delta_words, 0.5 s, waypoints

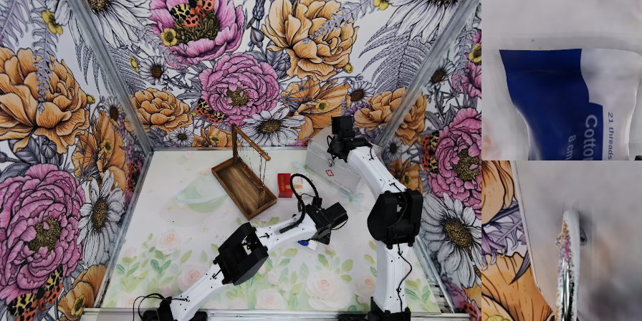R 389 691 672, 36 61 71, -37 79 -50, 9. L 232 856 368, 10 93 36, 94 3 -33, 92. Camera 892, -2 77 64, 100 3 0

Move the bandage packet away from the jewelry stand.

R right 4 up 29 away 3 tipaway 5 cw 1 close 9 L left 52 up 80 near 19 tipaway 1 cw 1 tipright 2 open 1
